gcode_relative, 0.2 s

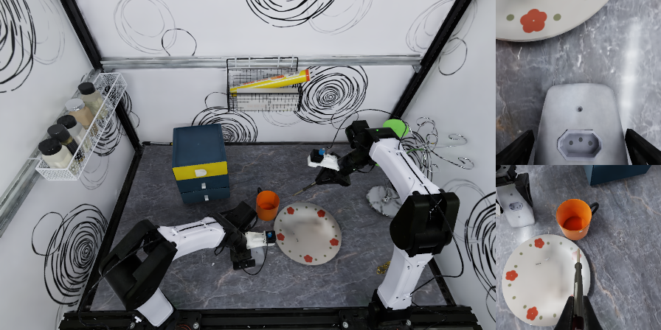R 381 -175 208, 5 59 -81, 100 -9 0, 9. L 213 60 41, 8 -36 -93, -99 -10 -4, 92. Camera -119 74 886, 64 -1 -77, -1 -100 1

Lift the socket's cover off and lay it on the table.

T1 G91 G1 X0.0 Y0.0 Z0.0 A0.0 B0.0 C0.0 S0.0
T2 G91 G1 X-0.4 Y-0.1 Z-0.3 A0.0 B0.0 C0.0 S92.8
